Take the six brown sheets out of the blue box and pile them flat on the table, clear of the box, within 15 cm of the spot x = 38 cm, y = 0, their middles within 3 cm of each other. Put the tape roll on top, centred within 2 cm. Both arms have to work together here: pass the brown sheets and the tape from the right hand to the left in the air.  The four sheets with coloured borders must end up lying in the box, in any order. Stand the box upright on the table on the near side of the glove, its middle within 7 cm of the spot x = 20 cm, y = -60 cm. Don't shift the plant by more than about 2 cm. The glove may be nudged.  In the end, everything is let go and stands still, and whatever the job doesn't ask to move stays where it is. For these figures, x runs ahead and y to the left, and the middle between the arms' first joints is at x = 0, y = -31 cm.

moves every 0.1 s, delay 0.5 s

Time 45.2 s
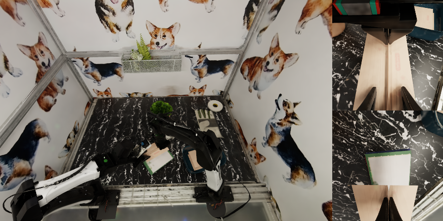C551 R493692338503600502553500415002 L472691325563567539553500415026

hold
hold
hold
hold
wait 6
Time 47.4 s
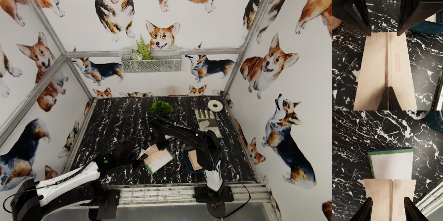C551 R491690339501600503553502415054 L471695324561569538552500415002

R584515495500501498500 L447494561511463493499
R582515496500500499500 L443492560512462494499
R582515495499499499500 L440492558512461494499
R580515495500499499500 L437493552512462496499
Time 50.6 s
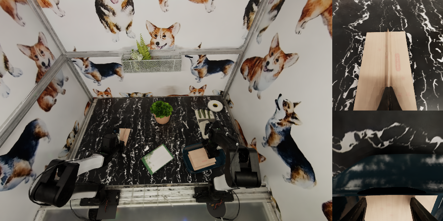C551 R566717338502600504526504404064 L422716357504570571600501493002

R502514492497497499500 L501498501
R502514492497497499500 L501498501
R502514492497497499500 L501498501
R502513492497497499500 L501498501
R502513492497497499500
R502513492497497499500
R502513492497497499500
R502513492497497499500
R502514492497497499500
R502513492497497499500
R502513492497497499500
R502514492497497499500
R502513492496497499460 L500501499499500500535
R502513491494497498460 L499501499499500500535
R502513492494497499460 L499497496498500500522
R502513492495497499474 L499494493496500500500
R503513490495497499486 L501484490495501501500
R502513489495497499500 L502478487494502501500
R502502486494497499500 L509472482493506501500
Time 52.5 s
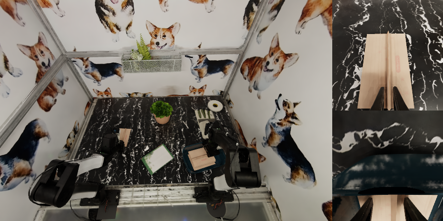C551 R566717338502600504526504404036 L422716358504570572600501493025

R502491483493497499500 L517471478492510501500
R501467483493498499499 L530477474491516502500
R501444484494499499499 L538483472491521503500
R486434489497498499499 L543490470490524503500
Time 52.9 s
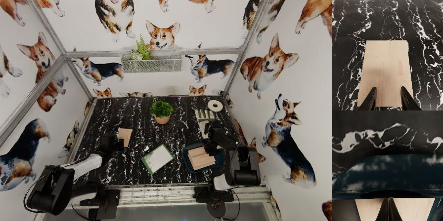C551 R566717338502600503527503404002 L422709358504568573600501493036

R470438486496497499499 L544491470491525503500
R446465482494495499499 L545490469492526503500
R433486481492495499499 L545489468494526503500
R428500482492495498499 L544491465494527503500
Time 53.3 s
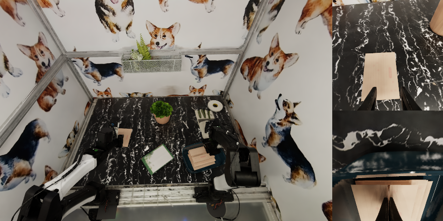C551 R566711339502600502527502404002 L428693356512565575599500485036

R429505487493496497499 L543493462495527502500
R429504492495496496499 L541496459495527502500
R429503494497496496499 L540498457496528502500
R431503495497496496499 L539499456496527502500
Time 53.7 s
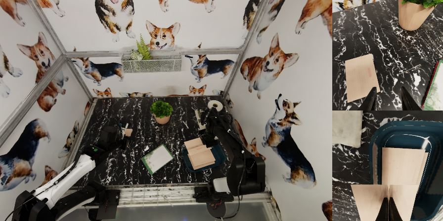C551 R553691341500600508533508406002 L442686350529567568592501461036

R433504495497495495499 L539499457497527502500
R443504495497495495499 L533505462497523502500
R452505495498495494499 L528512468498520501500
R471505494498496494499 L516523480498512502500
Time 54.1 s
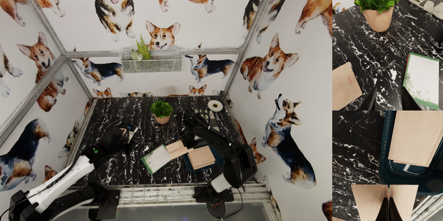C551 R526691339499600504544504410002 L456681340546568558578501437036

R483506495498497494499 L509532488498507502500
R498506495498498493499 L503537493497504503500
R505507496498498493499 L502535494497503502500
R509507495498498493499 L502527495498503501500
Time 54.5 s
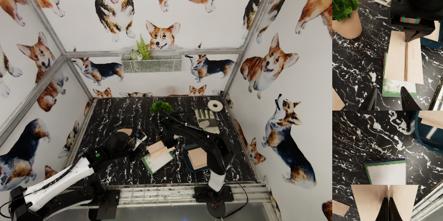C551 R499690339497600504551505414002 L468678329559567545560501420036

R510507495498498493499 L501523495498503501500
R509507496498498493499 L502518495498503501500
R509507496498498494499 L502515495497503502500
R507506497499498495499 L501513495497503502500
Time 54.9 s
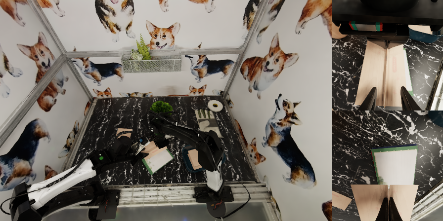C551 R490690339496600504552505415002 L471685326561569540555501416036

R505504498500498496499 L500513494497503502500
R504503498500498497499 L500512494497503502500
R503503498 L500512494497502502500
R502503499 L500511495497502502500
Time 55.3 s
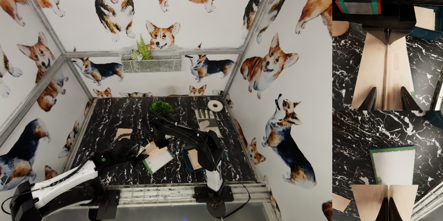C551 R491690339499600503552503415002 L471689326561568541554501416036

R502502499 L499508496
R501502499 L500504497
R501502499 L500502498
hold
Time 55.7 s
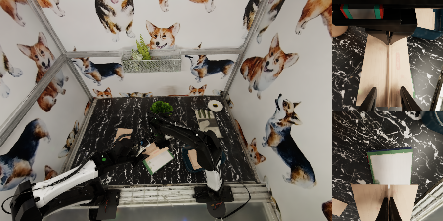C551 R492691338502600503553501415002 L471689326561568540554501416036

hold
hold
hold
hold
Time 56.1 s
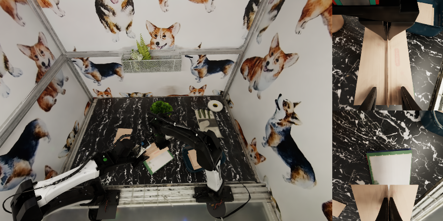C551 R492691338503600503554501416002 L471692325561570537552500415036

L500500500500500500464
L500500500500500500464
L499500500500500500486
hold
hold
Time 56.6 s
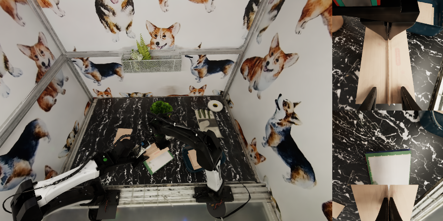C551 R493692338503600502554500416002 L471692324561570537552500415036

hold
hold
hold
hold
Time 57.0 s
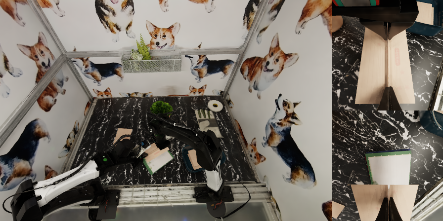C551 R493692338503600502554500416002 L471692324561570537552500415002

hold
R500499500500500500540 L500502500
R501499500499500500540 L500503500
R504489501499500500540 L500504501
R507479502500500501525 L501502503
R530481503500502501517 L495501511502494498499
R553488502501505502505 L488501518503489497499
R577495501500507501500 L471504534504478496499
R582498501501508502500 L458503546505470495499
R578502502502506503500 L447503555506463495499
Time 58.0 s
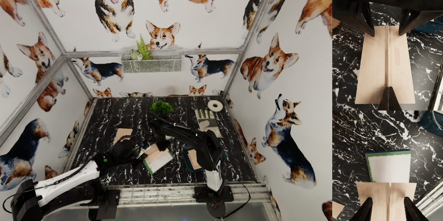C551 R493691338503600502554500416054 L470694324560571536552499414002

R576506501502505503500 L442503556507461495499
R576507502502504503500 L438503553508460495499
R575507503503503503500 L434504550509459495499
R574508504504503503500 L433505544508460496499
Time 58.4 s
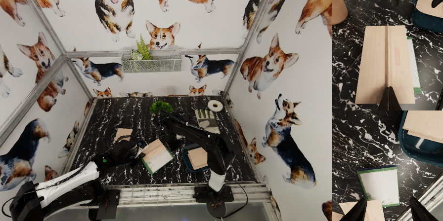C551 R511690338505600501549498413065 L465697328557571542560500420002

R572509505504503503500 L432504540509461497499
R554519506504502502500 L444506533506468498499
R535529507505500502500 L456510526504475498499
R514534506504497502500 L474513518501484499499
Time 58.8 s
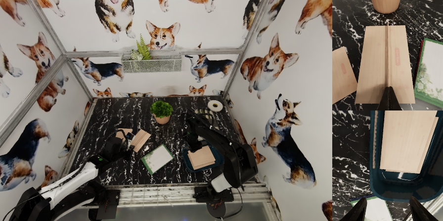C551 R536693337505600500539498408065 L448701341540568561583501445002

R505533509505498502500 L486516512499490499499
R501531511505499501500 L493513509498494499499
R500531511505500501500 L494511508498495499499
R500528509504500501500 L494505507500495499499
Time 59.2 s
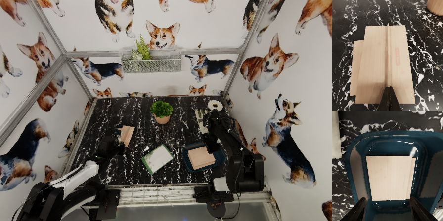C551 R563699337504600499527498404065 L427708352513567574598501482002

R500525509504500501500 L495500507502496499499
R500521508503500501500 L496496507503496499499
R500518506 L496496506502496499499
R500516502 L496497504501496499499
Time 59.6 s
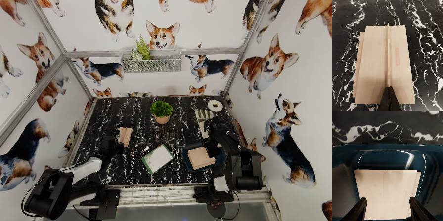C551 R565710336504600499529498404065 L423715353507571571599501489002

R500515501 L496498504501496499499
R500514501 L496498504501496500499
R500514501 L497498504501497500499
R500514501 L497497504
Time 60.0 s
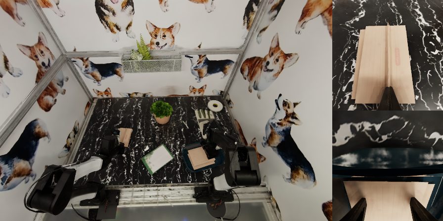C551 R565717337503600501530500405065 L423716354507571570599501489002

R500514501 L499496504
R500514501 L499496503
R500514501 L500496503
R500514501 L501497502
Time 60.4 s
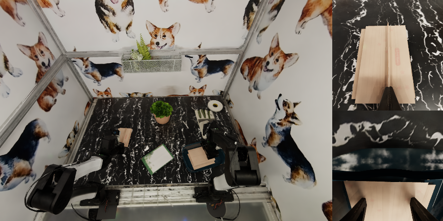C551 R565717337504600501530500405065 L422716354506571570600500492002

R500514501 L501498502
R500514501
R500514501
R500513501
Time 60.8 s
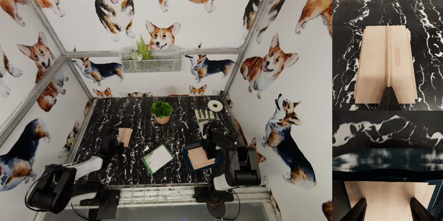C551 R565717337504600501530500405065 L422716354504571571600501493002

R500513501
R500514501
R499510501502500502460 L500501499500500500535
R499507501504500503460 L500501498499500500535
R500508499503501503460 L499497495498500501522
R499507500502501502474 L499492493497500501500
R499508499500501502485 L501479490497502501500
